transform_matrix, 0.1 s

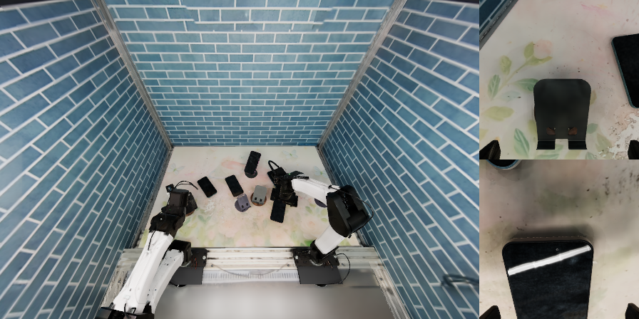R 261 -193 47, 2 -5 -100, -34 -94 4, 91. L 208 335 150, 62 28 -74, 45 -89 3, 93. Camera -115 51 871, 64 -1 -77, -1 -100 0
right matrix: 0.939 -0.343 0.015 0.261 -0.341 -0.938 -0.053 -0.193 0.032 0.044 -0.998 0.047; gripper: 0.091
left matrix: 0.648 0.447 0.617 0.208 0.350 -0.894 0.280 0.335 0.676 0.034 -0.736 0.150; gripper: 0.093

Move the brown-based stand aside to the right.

right matrix: 0.872 -0.422 0.248 0.270 -0.396 -0.906 -0.150 -0.187 0.288 0.032 -0.957 0.127
left matrix: 0.649 0.447 0.616 0.207 0.350 -0.894 0.280 0.335 0.676 0.034 -0.736 0.149
